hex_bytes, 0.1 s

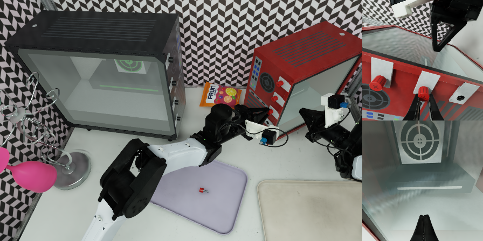R 344 574 471, -46 11 88, 89 2 46, 0. L 219 554 461, 89 3 46, 13 94 -31, 13. Camera 725, -6 78 62, 100 8 0

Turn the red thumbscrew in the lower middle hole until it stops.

800800800800800800FFF7FE7FA806807801AA9EDF
